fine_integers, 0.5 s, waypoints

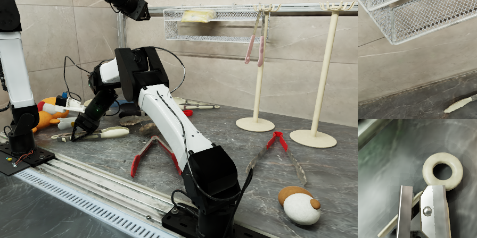R 144 259 14, -45 48 -75, 73 68 0, 34. L 449 193 382, 92 5 -38, -9 -93 -34, 16. Camera -374 -458 372, 80 49 -34, 53 -85 0
14395,25905,1434,-9772,-22568,-3626,3413,44908,19269,38172,-23955,3936,-15873,1564

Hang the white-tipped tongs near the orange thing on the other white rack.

14441,25584,1447,-9974,-22684,-3501,0,44907,19271,38177,-23953,3936,-15875,1498
